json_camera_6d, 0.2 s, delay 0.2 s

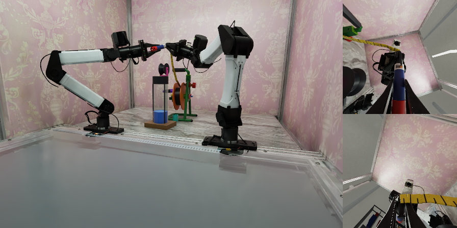R -18 -365 1065, -84 -42 34, -14 77 62, 15. L -71 -340 1025, 95 -24 22, -13 -91 -40, 22. Camera 273, 0 -98 -19
{"right": {"position": [-0.018, -0.365, 1.065], "rotation": [0.522, -0.475, 0.709, -0.135, 0.774, 0.619], "gripper": 0.015}, "left": {"position": [-0.071, -0.340, 1.025], "rotation": [-0.295, -0.352, 0.888, -0.131, -0.906, -0.403], "gripper": 0.022}}

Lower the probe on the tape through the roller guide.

{"right": {"position": [-0.023, -0.362, 1.057], "rotation": [0.481, -0.496, 0.723, -0.140, 0.771, 0.622], "gripper": 0.000}, "left": {"position": [-0.071, -0.342, 1.026], "rotation": [-0.310, -0.337, 0.889, -0.135, -0.910, -0.392], "gripper": 0.000}}
